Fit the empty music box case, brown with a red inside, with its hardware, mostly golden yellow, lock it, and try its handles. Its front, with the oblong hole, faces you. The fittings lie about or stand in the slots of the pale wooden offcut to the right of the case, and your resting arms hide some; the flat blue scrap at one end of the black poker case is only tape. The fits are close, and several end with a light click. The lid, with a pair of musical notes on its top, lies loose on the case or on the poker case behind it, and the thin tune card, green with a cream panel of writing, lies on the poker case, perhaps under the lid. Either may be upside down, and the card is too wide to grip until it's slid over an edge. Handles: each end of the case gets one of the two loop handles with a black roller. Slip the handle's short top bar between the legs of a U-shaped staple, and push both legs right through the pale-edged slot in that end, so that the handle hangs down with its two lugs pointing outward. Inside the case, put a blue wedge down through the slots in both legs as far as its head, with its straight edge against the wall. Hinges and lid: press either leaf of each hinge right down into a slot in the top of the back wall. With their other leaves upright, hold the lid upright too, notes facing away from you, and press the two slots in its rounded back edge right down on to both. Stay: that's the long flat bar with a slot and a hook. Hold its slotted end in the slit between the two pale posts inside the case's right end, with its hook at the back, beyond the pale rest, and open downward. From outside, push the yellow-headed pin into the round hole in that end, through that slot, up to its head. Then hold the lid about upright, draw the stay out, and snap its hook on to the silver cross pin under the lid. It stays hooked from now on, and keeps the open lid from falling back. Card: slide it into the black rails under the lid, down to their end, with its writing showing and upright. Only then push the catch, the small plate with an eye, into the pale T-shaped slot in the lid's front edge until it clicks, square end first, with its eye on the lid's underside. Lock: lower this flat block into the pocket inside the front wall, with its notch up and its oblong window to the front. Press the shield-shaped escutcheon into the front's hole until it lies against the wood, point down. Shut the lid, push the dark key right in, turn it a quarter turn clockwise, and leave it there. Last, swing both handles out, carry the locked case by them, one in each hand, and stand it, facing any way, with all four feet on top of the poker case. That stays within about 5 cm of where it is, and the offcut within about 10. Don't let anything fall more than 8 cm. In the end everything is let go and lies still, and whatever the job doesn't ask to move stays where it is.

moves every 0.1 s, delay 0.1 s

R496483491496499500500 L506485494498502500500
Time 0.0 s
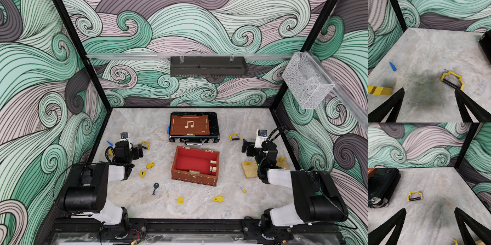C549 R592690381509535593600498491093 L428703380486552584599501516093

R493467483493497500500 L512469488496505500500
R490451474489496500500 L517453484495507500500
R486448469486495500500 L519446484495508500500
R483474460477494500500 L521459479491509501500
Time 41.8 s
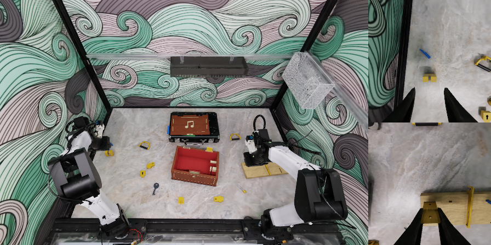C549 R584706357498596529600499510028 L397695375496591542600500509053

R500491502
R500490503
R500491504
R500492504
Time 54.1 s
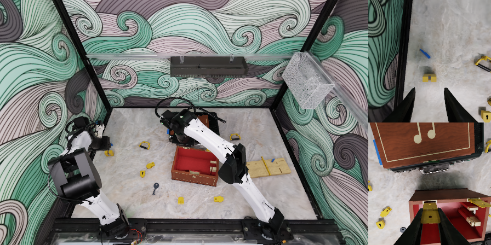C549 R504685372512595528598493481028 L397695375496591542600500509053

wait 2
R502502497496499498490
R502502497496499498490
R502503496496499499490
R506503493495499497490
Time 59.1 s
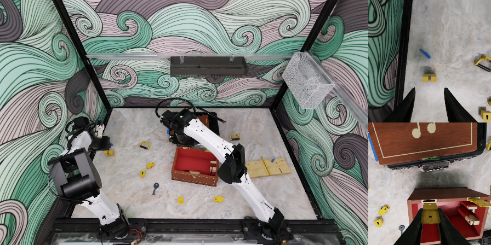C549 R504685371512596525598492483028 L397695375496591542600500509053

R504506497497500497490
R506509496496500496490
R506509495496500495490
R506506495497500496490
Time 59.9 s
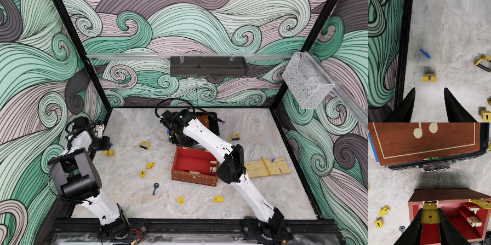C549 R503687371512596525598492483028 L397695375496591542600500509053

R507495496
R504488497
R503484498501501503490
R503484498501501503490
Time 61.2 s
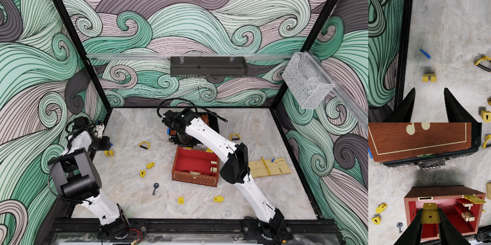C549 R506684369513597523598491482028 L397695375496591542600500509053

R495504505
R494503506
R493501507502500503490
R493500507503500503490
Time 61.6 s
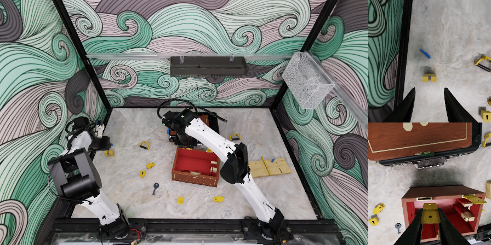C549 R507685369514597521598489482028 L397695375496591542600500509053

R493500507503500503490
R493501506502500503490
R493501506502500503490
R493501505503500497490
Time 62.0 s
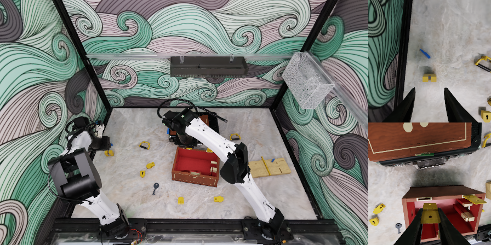C549 R507685369514597522598490482028 L397695375496591542600500509053

R495504502505498493490
R498506500504498492490
R504507494501498491490
R505504494500499493490
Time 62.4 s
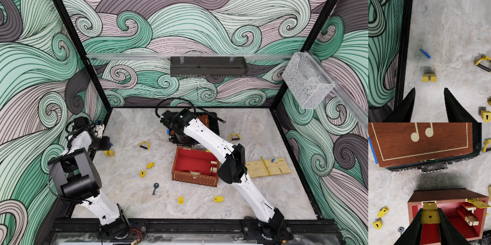C549 R505685371514595527598491482028 L397695375496591542600500509053

R506503495499499494490
R506504495499499494490
R506504494499499495490
R505504494498499495490
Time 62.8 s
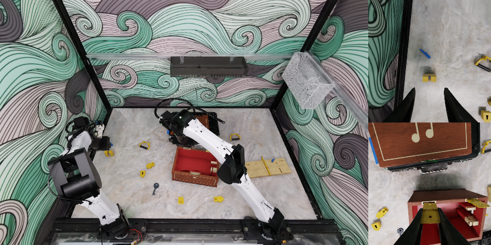C549 R505685371515595528598490482028 L397695375496591542600500509053

R504504494498499496490
R503499496
R504498497
R504499497
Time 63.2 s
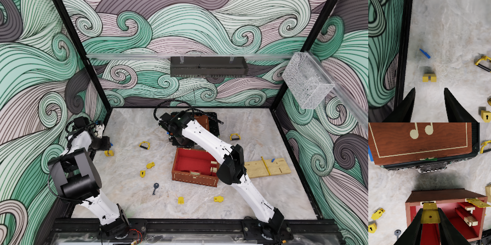C549 R505686371518594528598487483028 L397695375496591542600500509053

R504499497
R504499497
R504499497
R504499497
R504499497
R504499497
R504499497
R504499497
R504499497
R504499496
R504499497
R504499497
R502500498498501498490
R501503498499501499490
R501503498
R502504498
R502504498
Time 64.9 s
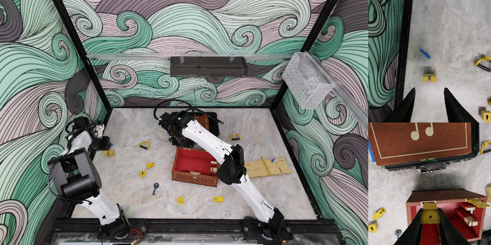C549 R505686371517594528598488483028 L397695375496591542600500509053

R501504498
R502504498
R502504498
R503506497497500498490
R503506497497500498490
R503504496498500498490
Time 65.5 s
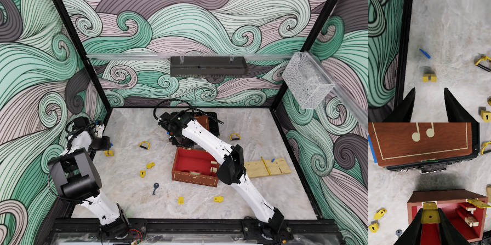C549 R504686371517594529598488483028 L397695375496591542600500509053

R503502496
R503501496
R503501497
R503501497
R503501497
R503501497
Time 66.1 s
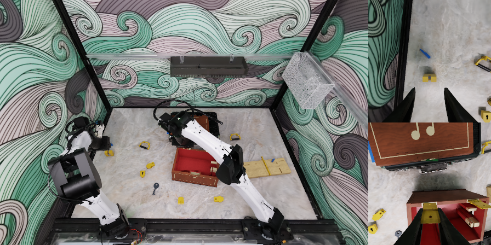C549 R504687371517594528598487483028 L397695375496591542600500509053

R503501497
R503501497
R503501497
R502498497499501500490
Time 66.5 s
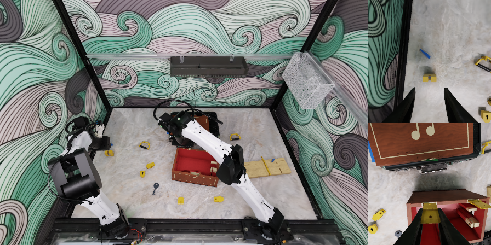C549 R504687371517594528598488483028 L397695375496591542600500509053

R501496497501501502490
R501496498
R500496498
R492493504502500504490
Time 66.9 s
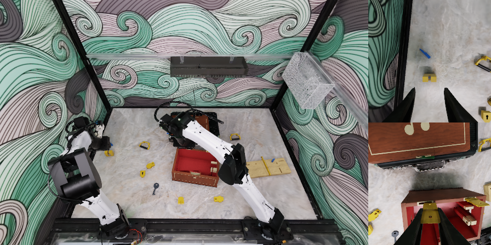C549 R506687370519594527597485482028 L397695375496591542600500509053

R492494504502500505490
R492494504502500505490
R493496504502500504490
R493496505503500504490
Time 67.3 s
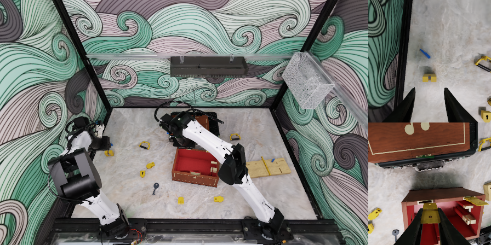C549 R506687369519595526597485482028 L397695375496591542600500509053

R493495505503500504490
R493496505503500504490
R493496505503500504490
R493496505503500504490
R493496505503500504490
R493496505503500504490
R493496505503500504490
R493496505503500504490
R493494504503500504490
R493491502503500504490
R494493502503500503490
R495497503503500502490
R497499502
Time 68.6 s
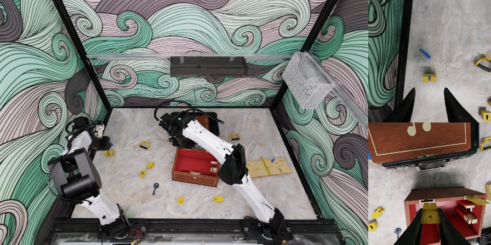C549 R505686369517595527597487482028 L397695375496591542600500509053

R498499503
R498499503
R497498504503500502490
R497497504503500502490
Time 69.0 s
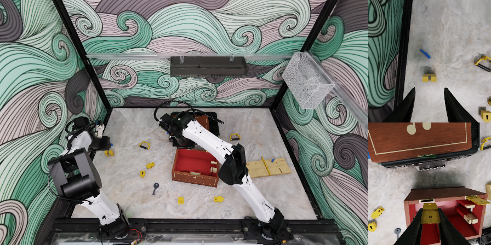C549 R505687369517595526597487482028 L397695375496591542600500509053

R497497503
R498497503
R499499502
hold
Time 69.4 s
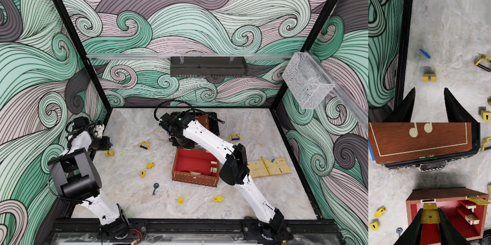C549 R505686369516595528598489481028 L397695375496591542600500509053

hold
hold
hold
hold
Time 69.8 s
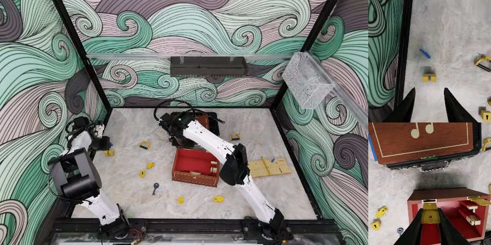C549 R504686370515595529598490481028 L397695375496591542600500509053

hold
hold
hold
R501500501497499496490
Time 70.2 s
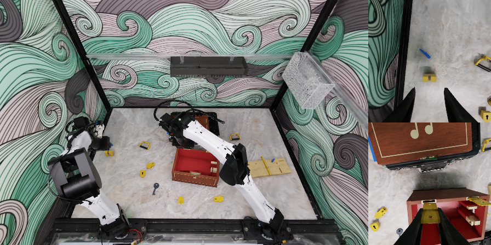C549 R505686370515594529598490481028 L397695375496591542600500509053

R501500501498499497490
R502503500498499496490
R507514496495499493490
R507518496494499493490
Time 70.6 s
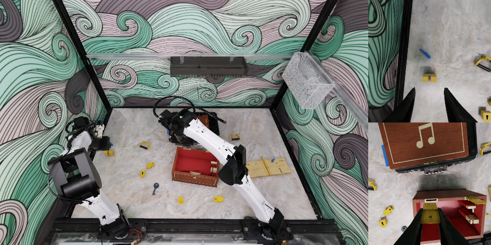C549 R503681371513594532598493481028 L397695375496591542600500509053

R505518497495499494490
R504517497495499495490
R504514497496499495490
R504509497497499496490
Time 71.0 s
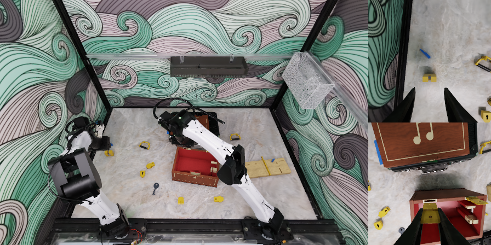C549 R504684371515594530598490481028 L397695375496591542600500509053

R504504497497499497490
R504500497
R504498497
R505499496
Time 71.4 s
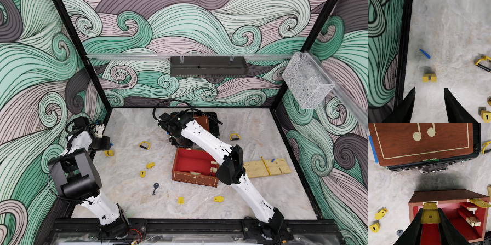C549 R504686371516594529598489482028 L397695375496591542600500509053

R505499496
R506500496498501498490
R506500495498501498490
R506501495498501498490
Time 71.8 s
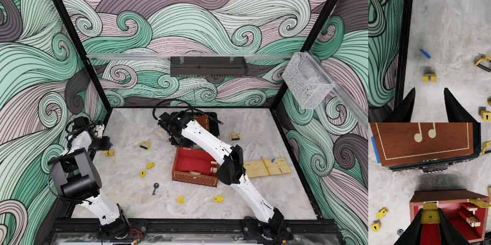C549 R503685371516594530598489483028 L397695375496591542600500509053

R506501495498501498490
R505500495498501498490
R504497496
R504496497
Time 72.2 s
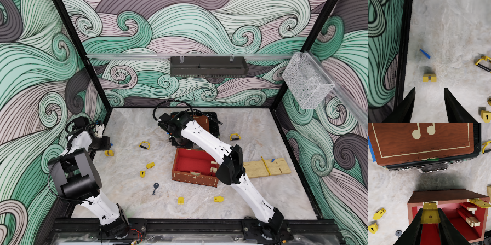C549 R504687371517594529598488483028 L397695375496591542600500509053

R504497497
R504497497
R503497496
R503497496
R504497497
R504498496
R506501495496499496490
R509504494497498495490
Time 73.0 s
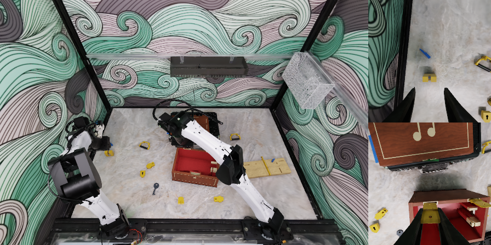C549 R504686371516594529598489482028 L397695375496591542600500509053

R509504494496498495490
R508504494497499495490
R506500496498499496490
R506500495498498496490
R507500496498499496490
R507500496498499496490
R507500496498499496490
R507500496498499497490
R507500496498499497490
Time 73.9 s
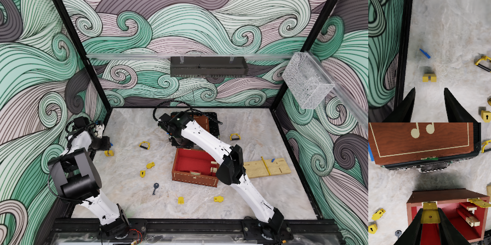C549 R504687371518594528598487482028 L397695375496591542600500509053

R506500496498499497490
R506500496498499497490
R505499496498500497490
R505499496498500498490
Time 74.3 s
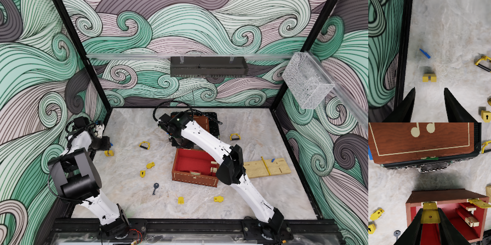C549 R504687370518594528598486484028 L397695375496591542600500509053

R505499496
R506499496
R505499496
R505500495498500498490
R505499495
R505499496
R503496497500501500490
R502493497502501501490
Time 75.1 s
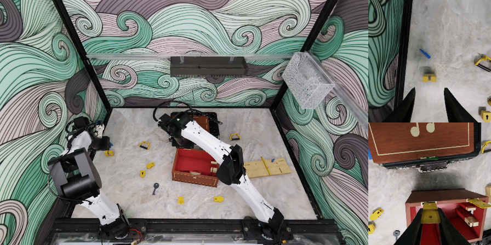C549 R505687370518594528598486484028 L397695375496591542600500509053

R502494497
R499495501503501502490
R495498504503501503490
R493502505502501503490
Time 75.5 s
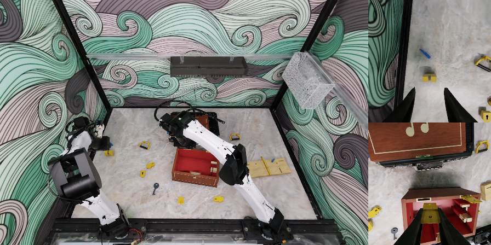C549 R507685369519594527597485484028 L397695375496591542600500509053

R493503505502501503490
R493503505502501503490
R493503505502501503490
R493503505502501503490
R493503505502501503490
R493503505502501503490
R493503505502500503490
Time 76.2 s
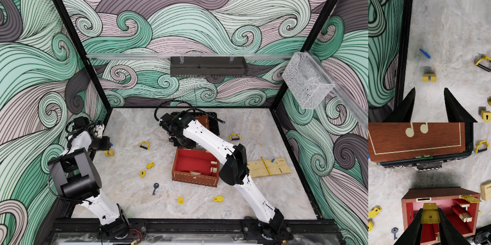C549 R507685369519594527597485483028 L397695375496591542600500509053

R493503505502500503490
R492502505503500503490
R491499506503500504490
R491498506503500504490
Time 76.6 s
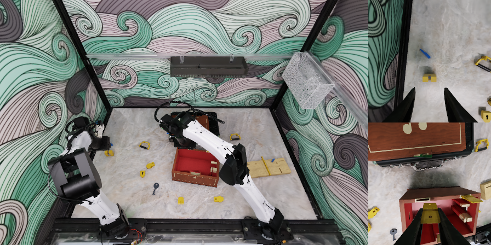C549 R507686368520594527597484483028 L397695375496591542600500509053

R493498505503500503490
R494498504502500503490
R496498503
R497499501
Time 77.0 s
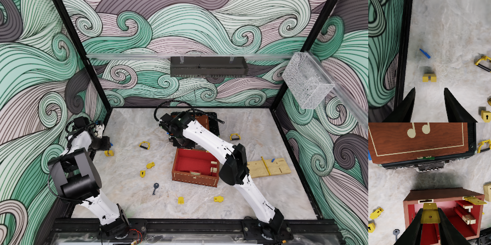C549 R506686370518594529598487482028 L397695375496591542600500509053

hold
hold
hold
R497501501
R495503503
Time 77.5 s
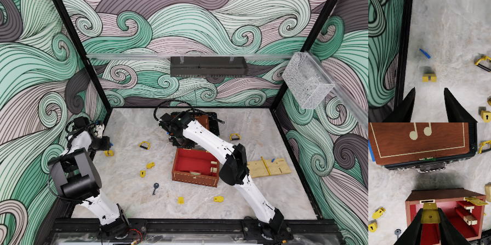C549 R505685370517594530598488482028 L397695375496591542600500509053

R496505502
R502514499497500497490
R506519497496500496490
R504520497495500495490
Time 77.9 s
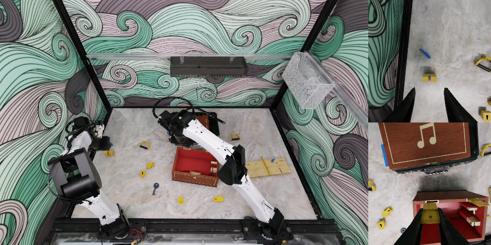C549 R503684371514594532598491482028 L397695375496591542600500509053

R499511499496500497490
R496507501497500497490
R500513497497499497490
R506518492497499497490
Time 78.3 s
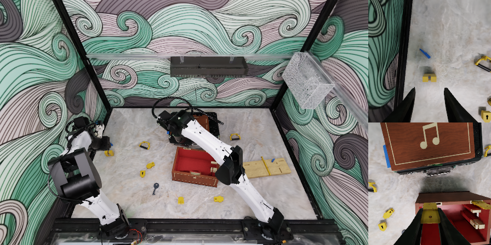C549 R501684373513594533598493482028 L397695375496591542600500509053

R506515493497499498490
R501500497
R496489500502500504490
R498492499
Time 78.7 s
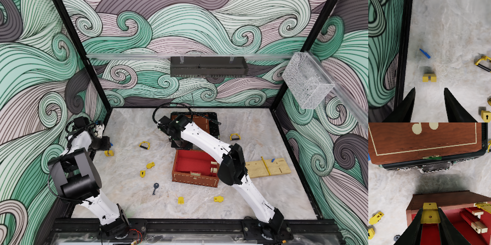C549 R503690371517594530598488482028 L397695375496591542600500509053

R499494498
R500495498
R500495499
R501495499
R501496499
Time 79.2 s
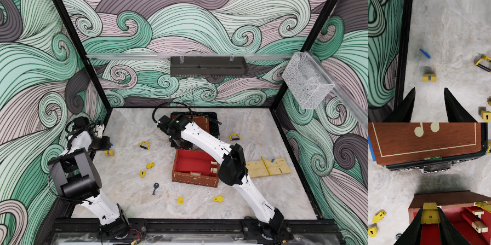C549 R503689371516594530598489483028 L397695375496591542600500509053

R501497499
hold
hold
R501502499
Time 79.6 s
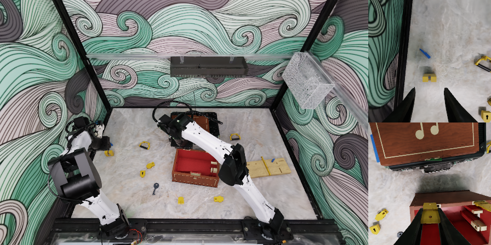C549 R503688371515594531598490482028 L397695375496591542600500509053

R501502499
R501502499
R501502499
R501502499
R501502500
R501502499
hold
R503498500499500499490
R505495501498500497490
R504493500497500496490
R505499500497499496490
R509513496494499493490
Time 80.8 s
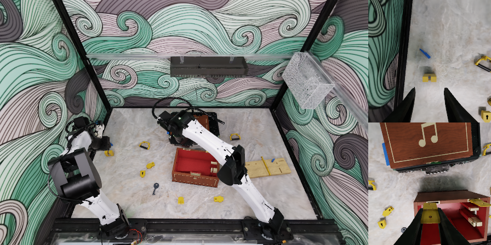C549 R502682372512594533598494482028 L397695375496591542600500509053

R511520495493499492490
R508520496494499493490
R507519497495499493490
R506516499495499494490
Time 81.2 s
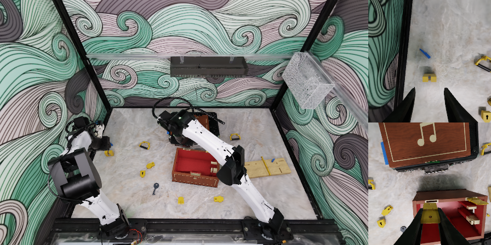C549 R503682371513594532598492482028 L397695375496591542600500509053

R505515500496499495490
R505514499496499495490
R504509498497499496490
R505502498498500497490
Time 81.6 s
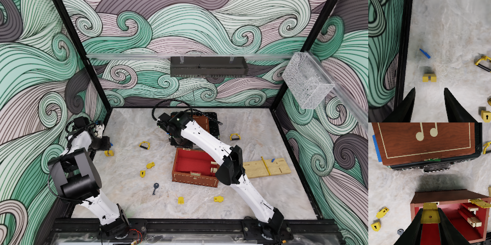C549 R503686371516594530598489483028 L397695375496591542600500509053

R505498497
R505497497
R506499496
R506499496
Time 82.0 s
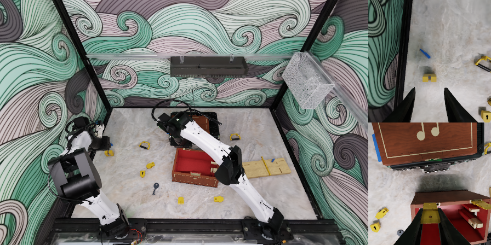C549 R502686371515594530598489484028 L397695375496591542600500509053

R506500496498500497490
R506500496498500497490
R506500496498500497490
R507500496498500497490
R507500496498500497490
R506501496498500497490
R507500496498500497490
R506500496498500497490
R506500496498500497490
R506501495498500497490
R509494494499501499490
R512487492500502501490
R510487494500502501490
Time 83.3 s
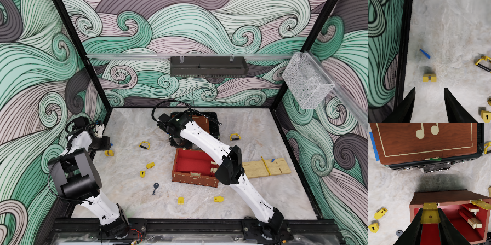C549 R504688370518594528598486484028 L397695375496591542600500509053

R502483498502502504490
R495488500501501503490
R495495499499500500490
R499503497
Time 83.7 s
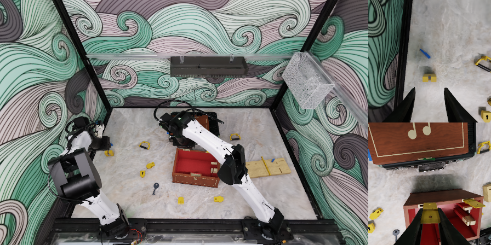C549 R505685371517594529598487483028 L397695375496591542600500509053

R503511493495500496490
R504511492495500496490
R504508492496500496490
R504505492496500497490
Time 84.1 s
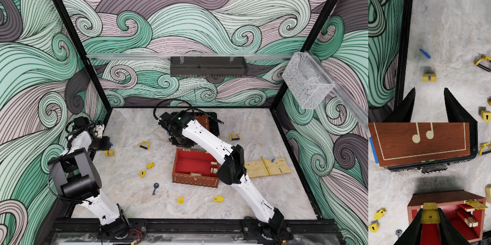C549 R505685371517594530598488483028 L397695375496591542600500509053

R504505492496500497490
R504505492496500497490
R504505492496500497490
R505505492496500497490
R505504493496500497490
R506503494497500497490
R506502495497500497490
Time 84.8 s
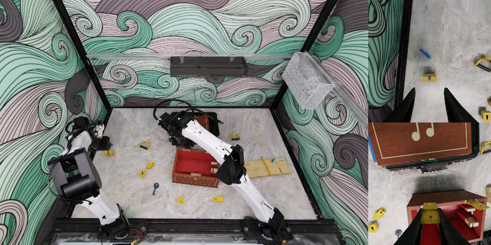C549 R504686371517594529598488483028 L397695375496591542600500509053

R506501495498500497490
R505500495498500497490
R505500495498500497490
R506499496
